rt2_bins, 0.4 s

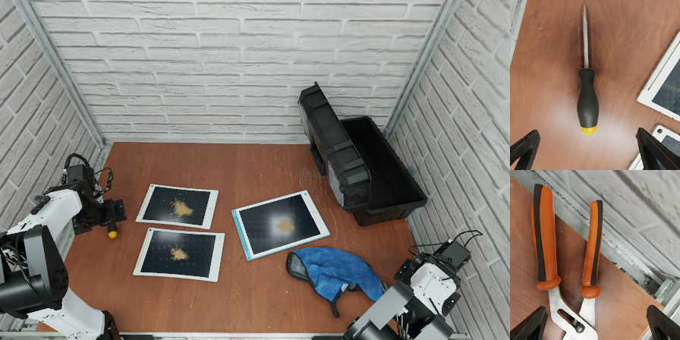R 142 -520 51, 14 -38 -91, -74 -65 16, 93. L 332 401 74, 25 10 -96, 37 -93 0, 93. Camera -122 -52 885, 63 0 -77, 0 -100 1

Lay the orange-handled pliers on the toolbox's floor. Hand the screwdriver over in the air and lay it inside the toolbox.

0 128 128 129 129 126 128 0 128 128 128 128 128 128 0
